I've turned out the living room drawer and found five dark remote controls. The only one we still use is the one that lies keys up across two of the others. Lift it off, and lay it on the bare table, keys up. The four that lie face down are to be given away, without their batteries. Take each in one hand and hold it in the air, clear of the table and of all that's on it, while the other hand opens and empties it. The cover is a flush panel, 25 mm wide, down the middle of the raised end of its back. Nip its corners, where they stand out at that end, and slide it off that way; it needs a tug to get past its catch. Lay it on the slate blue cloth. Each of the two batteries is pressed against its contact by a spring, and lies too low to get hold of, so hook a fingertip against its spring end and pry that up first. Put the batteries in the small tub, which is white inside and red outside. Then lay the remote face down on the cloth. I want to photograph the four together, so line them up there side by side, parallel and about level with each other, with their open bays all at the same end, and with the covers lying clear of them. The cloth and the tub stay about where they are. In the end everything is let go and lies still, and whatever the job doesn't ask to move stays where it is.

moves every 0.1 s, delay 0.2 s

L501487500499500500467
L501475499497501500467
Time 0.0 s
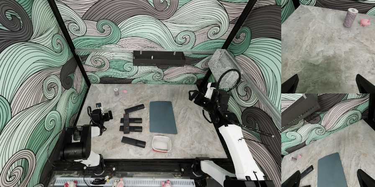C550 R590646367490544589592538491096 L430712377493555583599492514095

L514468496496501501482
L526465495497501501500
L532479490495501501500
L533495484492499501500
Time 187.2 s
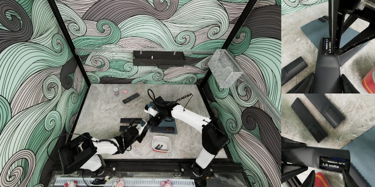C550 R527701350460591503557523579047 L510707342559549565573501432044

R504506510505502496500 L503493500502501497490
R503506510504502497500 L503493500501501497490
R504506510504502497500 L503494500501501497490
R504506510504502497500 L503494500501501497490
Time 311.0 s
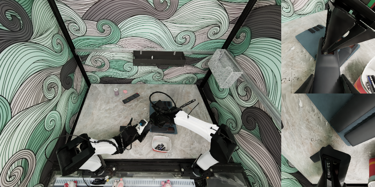C550 R524696345464590525567544441009 L513701341568541561568498426044

R498481496500500504500 L492514500497498505490
R497486497500500504500 L495512499497499504490
R491489503502499505500 L501509494497503502490
R490493505502499505500 L504506492498504500490
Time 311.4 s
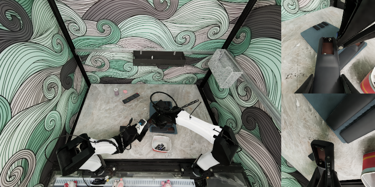C550 R526693342465591523568541439009 L510704343561545565572502431044

R491496505502499504500 L505503493498505499490
R493497505502500503500 L505502493499504499490
R495498505502500502500 L504501494499504499490
R496499504 L503501495
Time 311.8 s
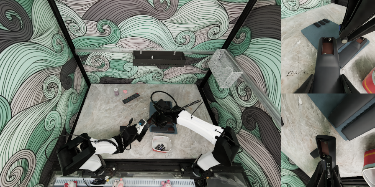C550 R525692342462590523567544440009 L510705342562546564571501430044

R498500503 L502501497
R499502502
R500502501
R500503500 L501497501
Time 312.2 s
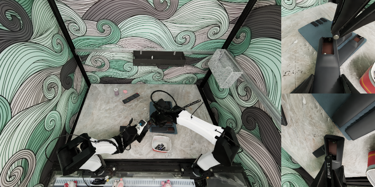C550 R524691343460588524566546440009 L510706341563547562570500429044

R500503500 L501497501
R500503500 L501497501
R501502500 L501498501
hold
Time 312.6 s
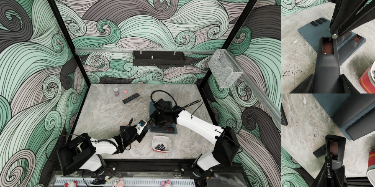C550 R524691343460589524566546440009 L510705341563547562570500428044

hold
hold
hold
hold
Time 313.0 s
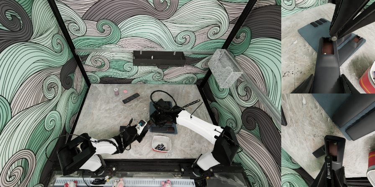C550 R524692343461589524566545440009 L510705341563546562570500428044

R509499493499501497500
R518498485497501494500
R528497475494502489500
R536495466492503486500
R532494469494503487500
R528499464493504486500
R524504458492504484500
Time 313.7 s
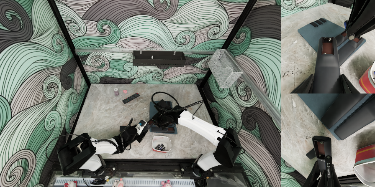C550 R531691337470593519569535436009 L510705341563547562570500428044

R521506461492504486500
R521509459491505485500 L508499508499505501490
R522512457491506483500 L515498516498510502490
R520512460492505484500 L518496517498511502490
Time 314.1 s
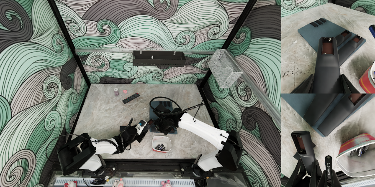C550 R534691328481597513571523433009 L511706341563547562570500428044

R520516458491506483500 L523495521497515503490
R521520459490507482500 L527498521496520505490
R520519465491506483500 L523502516495518506490
R517527477493505486500 L523503516495520507490
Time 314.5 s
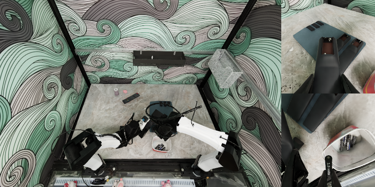C550 R534693317490599507571512431009 L518704350569548554562500421044

R515534489496504490500 L525505514494523508490
R514531494497503492500 L520505512494519507490
R511535495499502494500 L520505514494520507490
R510538496500501495500 L521506512493522508490
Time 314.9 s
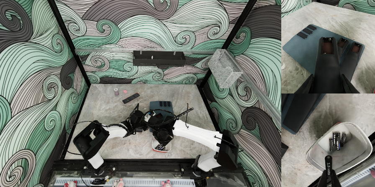C550 R536700313499600502570502428009 L526702360574553542548502412044

R512535495500501495500 L518506511494519507490
R514535493500501495500 L518505512494520507490
R516535492500500497500 L518507511493522509490
R516530491500500496500 L516506509493519507490
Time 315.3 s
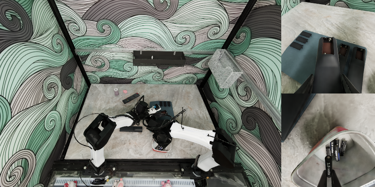C550 R537710313499600502569502428009 L534702367577558529533503406044

R513519493500500496500 L513507508493518507490
R508508496 L508509502492518508490
R509506495500500496500 L510508504493517508490
R512506494499500495500 L506507501493515506490
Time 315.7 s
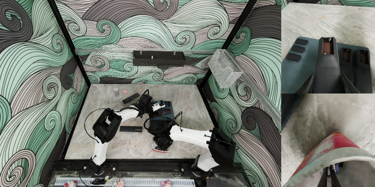C550 R538716312498600503569503428009 L542702375577562516517504402044

R513506493499500495500 L500512496492512506490
R514506492498500494500 L498514493492510505490
R512505493499500495500 L497515494492508504490
R509502495499500496500 L497513494493507503490
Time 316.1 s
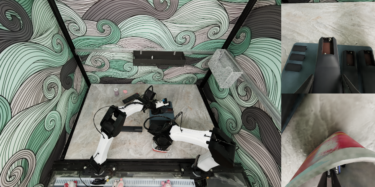C550 R539717312499600503569502428009 L546703379575566508506505400044

R507501496499500497500 L498510496493506502490
R505500498 L498508497494506502490
R503500498 L499507497494506501490
L497506496493505501490
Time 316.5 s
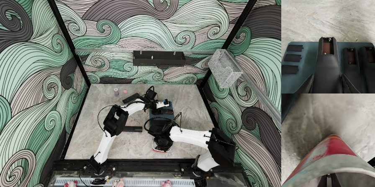C550 R540717311502600502569500428009 L547706379573568504501504400044

L496505494493504501490
L494503493493503501490
L494502492493503500490
L494501493493502500490
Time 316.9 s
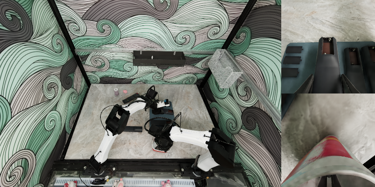C550 R541717310503600502569499428009 L548708380573569502499504400044

L495500493494502500490
L495501495495501500490
L497501495496501500490
L499501496
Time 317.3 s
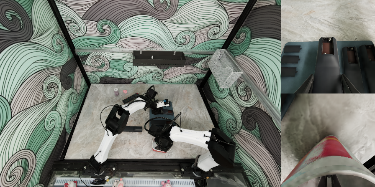C550 R541717310503600502569499428009 L547708379573569499497501400044

L500501498
hold
hold
hold
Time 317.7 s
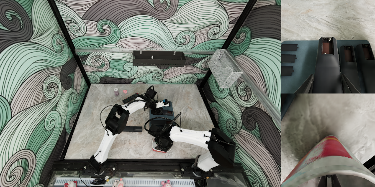C550 R541717310503600502569499428009 L547708378573569496497498400044

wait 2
R499500501500500500514 L500500501501500500508
R499500501500500500509
R499500501500500500505
hold
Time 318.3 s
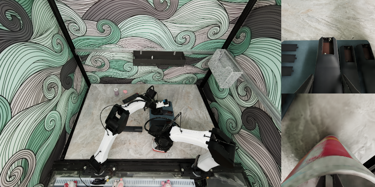C550 R541717310503600502569499428020 L547708378573569496497498400044

hold
hold
hold
R499488500 L501507500
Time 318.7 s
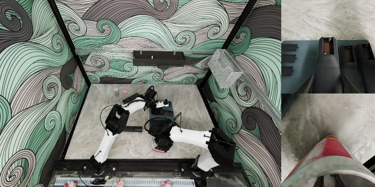C550 R541717310503600502569499428018 L547708378573569496496499400044

R499477500 L502515500
R499463500 L503522500
R500456499 L502527499
R503458497 L501527498
R510466493 L500524497
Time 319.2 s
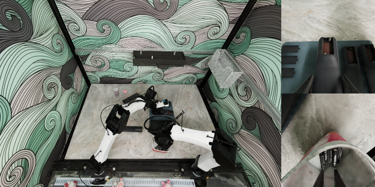C550 R539708311501600503569501428018 L548711380573568498496500400044

R515475490498500497500 L500520497
R516480489498500497500 L500518497
R513482491 L500517497
R509486494 L499516496
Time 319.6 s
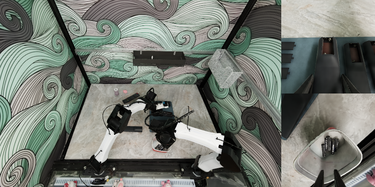C550 R541700310502600502569500428018 L548716380573568497496500400044

R505491496 L499516495
R503495498 L498516494
R501496499 L498518494
R500496500 L497519494
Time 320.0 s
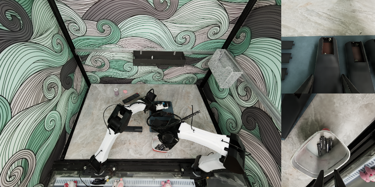C550 R543697308503600501569499428018 L548718380574568498497500400044

R499496500 L497519494
R499496500 L497518494
R500498500 L497517493497500503500
L496517493497500503500
